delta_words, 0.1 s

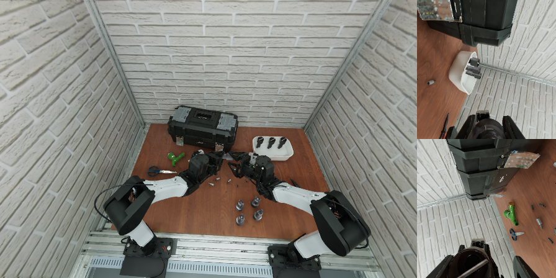R 105 689 451, -68 24 70, 0 95 -33, 63. L 60 680 465, 63 24 74, 2 -96 29, 25. Camera 870, -1 77 64, 100 1 0

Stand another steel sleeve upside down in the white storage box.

R left 6 up 8 away 12 tipaway 2 cw 1 tipleft 1 close 40 L down 1 tipaway 0 close 25
